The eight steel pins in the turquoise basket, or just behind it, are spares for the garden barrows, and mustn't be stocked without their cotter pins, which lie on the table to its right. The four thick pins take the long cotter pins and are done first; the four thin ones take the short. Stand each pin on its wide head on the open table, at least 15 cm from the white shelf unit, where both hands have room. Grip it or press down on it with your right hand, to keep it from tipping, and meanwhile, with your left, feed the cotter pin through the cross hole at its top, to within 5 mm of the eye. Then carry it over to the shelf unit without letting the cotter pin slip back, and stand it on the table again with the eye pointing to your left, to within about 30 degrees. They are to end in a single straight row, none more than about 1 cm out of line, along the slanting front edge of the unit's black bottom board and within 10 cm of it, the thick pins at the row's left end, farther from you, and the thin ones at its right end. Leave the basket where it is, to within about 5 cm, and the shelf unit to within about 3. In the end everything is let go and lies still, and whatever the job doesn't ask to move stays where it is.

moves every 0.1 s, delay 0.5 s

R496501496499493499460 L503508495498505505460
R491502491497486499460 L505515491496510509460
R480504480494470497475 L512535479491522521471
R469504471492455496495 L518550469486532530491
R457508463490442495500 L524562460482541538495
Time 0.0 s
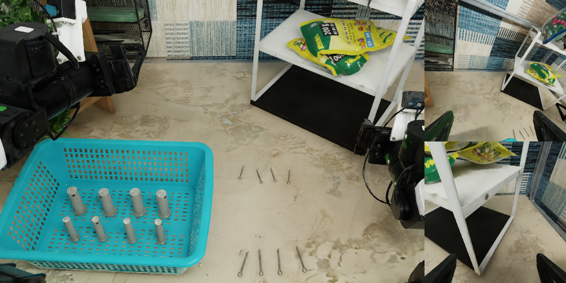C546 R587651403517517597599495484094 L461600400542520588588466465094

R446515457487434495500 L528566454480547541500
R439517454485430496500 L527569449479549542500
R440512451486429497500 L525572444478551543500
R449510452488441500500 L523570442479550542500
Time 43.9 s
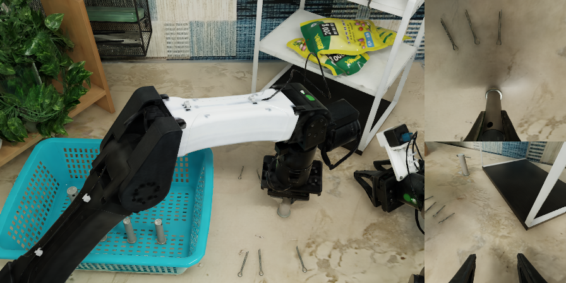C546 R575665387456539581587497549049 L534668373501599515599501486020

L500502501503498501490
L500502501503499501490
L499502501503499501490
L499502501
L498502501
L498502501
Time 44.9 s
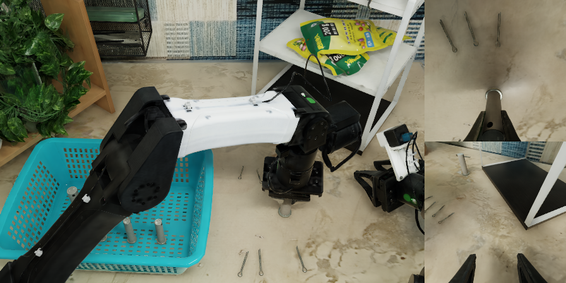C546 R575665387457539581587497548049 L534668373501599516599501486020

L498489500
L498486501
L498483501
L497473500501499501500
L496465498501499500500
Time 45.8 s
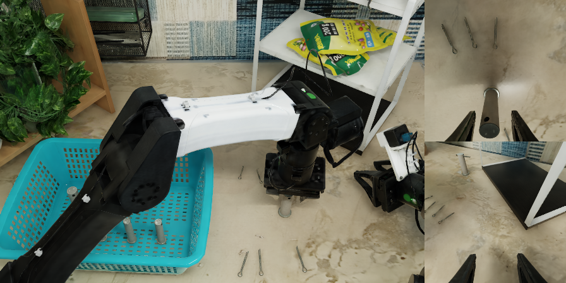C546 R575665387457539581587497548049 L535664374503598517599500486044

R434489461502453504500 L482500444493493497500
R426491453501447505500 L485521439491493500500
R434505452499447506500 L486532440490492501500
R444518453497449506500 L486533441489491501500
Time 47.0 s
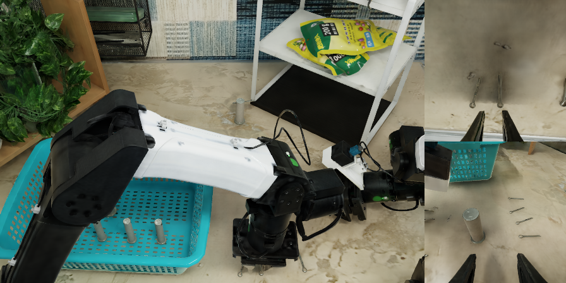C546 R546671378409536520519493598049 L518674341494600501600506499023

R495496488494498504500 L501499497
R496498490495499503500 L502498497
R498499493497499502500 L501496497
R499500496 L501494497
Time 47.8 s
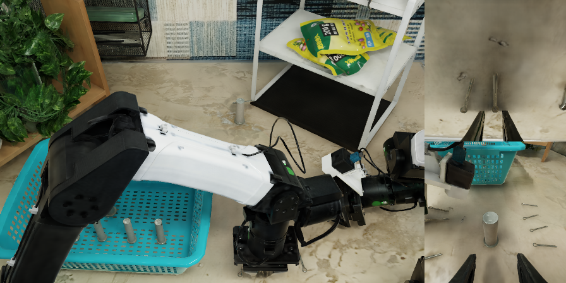C546 R544669374406532514513495599049 L520676341498600501600502501023

L498494497
L498494497
L498495498
L498497499
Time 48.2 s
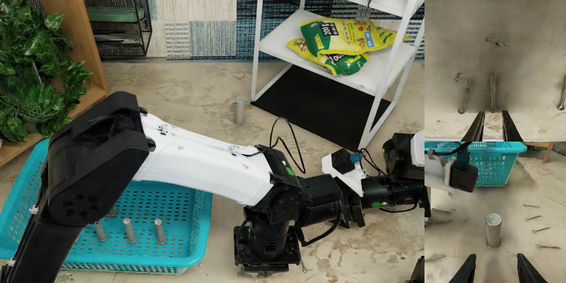C546 R544669373406531514513496599049 L520676341498600501600502501023

L498499500
hold
hold
hold
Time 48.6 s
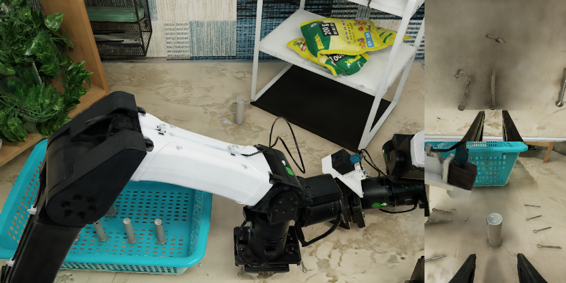C546 R544670373406531514513496599049 L520675340499600501600501501023

hold
hold
L501503500
L501506499
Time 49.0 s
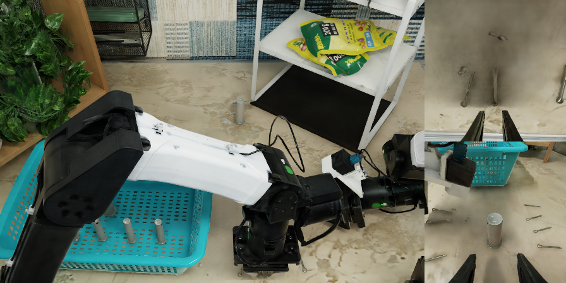C546 R544670373406531514513496599049 L520675340498600501600502501023

L501507499
L501509499
L503510500
L504511500
L504512500
L504511500
L504510500
L504509500
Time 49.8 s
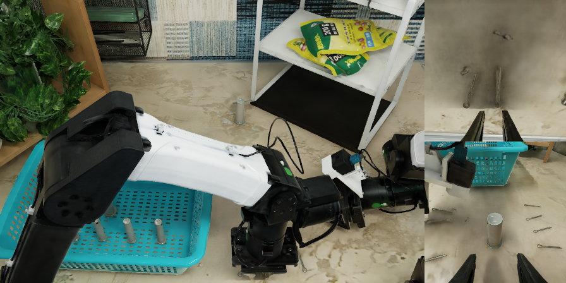C546 R544670373406531514513496599049 L519676339497600501600503501023

L503509500
L503509500
L503509500
L502508500
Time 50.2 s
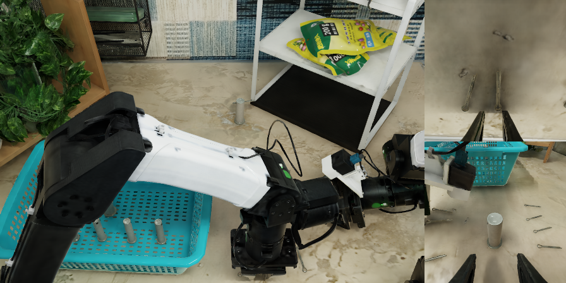C546 R544670373406531514513496599049 L519676339498600501600502501023

L501508499
L500507499
L499504499
L499503500
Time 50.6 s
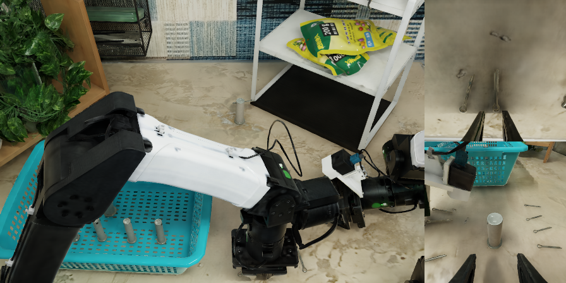C546 R544670373406531514513496599049 L520676340499600501600501501023

L499503499
R497501501 L500501500500500501478
R495502501500499500500 L500500500500500501478
R490506501500497500500 L501498500500500500492
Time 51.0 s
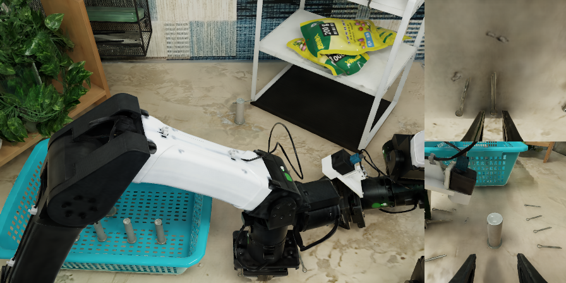C546 R544670373406531514513496599049 L520678340499600501600501501023

R484508500499495500500 L501496500500500500495
R479509500499493500500 L501496500500500500495
R477508502500492500500 L501497500500500500495
R479506505501493500486 L501493500
R481505506502494500486 L501489500
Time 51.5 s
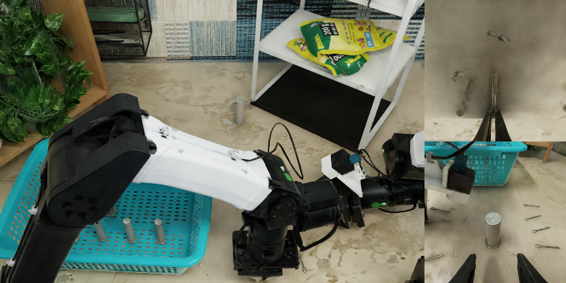C546 R543670373406531514513495599049 L520678340499600501600501501007

R487502506502496500492 L501482500
R490501505502497500500 L501475501
R494499506 L501473501
R496499505 L500473501
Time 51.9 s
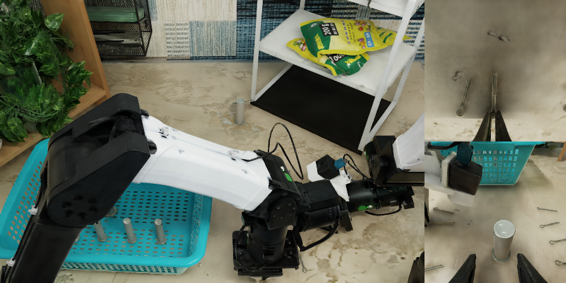C546 R537674372405532505504497600046 L520678339499600501600501501007

R497498504 L499477501
R497498504 L500479501
R497498504 L501481501
R497498504 L503481501
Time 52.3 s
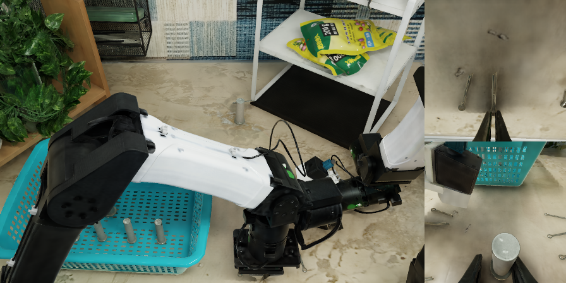C546 R533675372405532500499496600036 L520675339498600501600502501007

R498499503501500500464 L508479505502499491495
R499499502500500500464 L512477509503498485495
R500500501500500500482 L523474517506495470495
R500500501500500500482 L530476524508492458495
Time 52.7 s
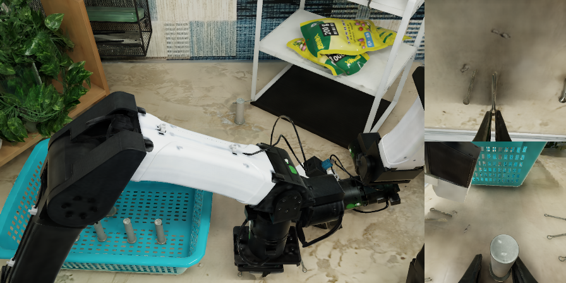C546 R533675373405532500499496600036 L519674339495600500600505501007

R500500500500500500482 L540475532509490448495
L553470539511489440495
R500501500 L558469539511491442495
L556467537512493447495
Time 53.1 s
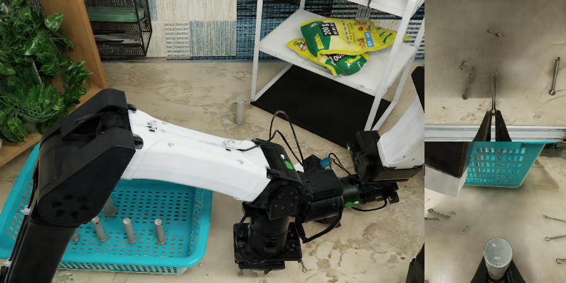C546 R532675373405532500499496600019 L520671339503600501600497501007

R500502500 L546468533510495459495
R500503500 L535471529508497470495
R500503500 L524477523506499480495
R500503499 L515488518504500487495
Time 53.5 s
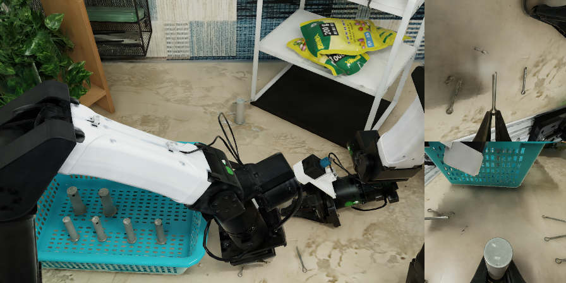C546 R532675373405532500499495600019 L525670346545589509588455511007

R500503499 L509496511503500493495
R501503499 L506499507502500495495
R501503499 L504498506502500496495
R501503498 L504497507502500496495
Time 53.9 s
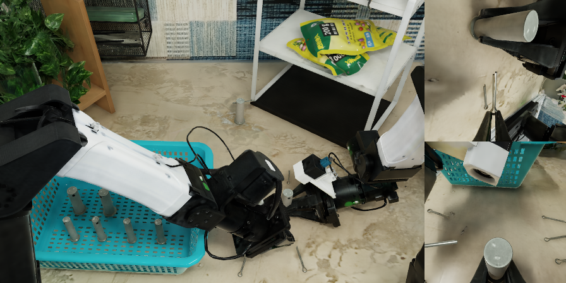C546 R532675374405531500499496600019 L534664353568571516570430512007

R501503499 L503498506502500496495
R501503499 L504498506502500496495
R501503499 L503498505502500497495
R501502499 L502499504
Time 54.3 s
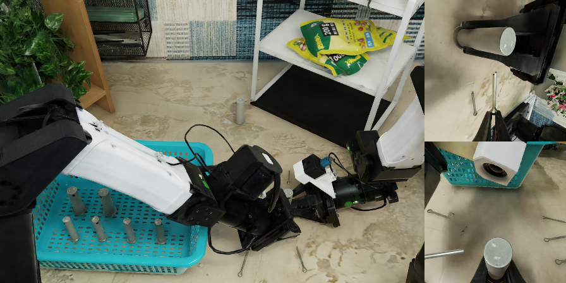C546 R532675374405531500499496600019 L535663354570569516568428512007

R501502499 L501499502
R501503499
R501502499
R501502499
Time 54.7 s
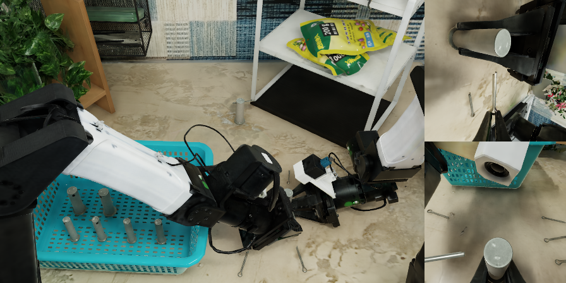C546 R532675374405531500499496600019 L536663355572568517567427511007

R501502499
R501502499 L498501502
L498502505
L498502504
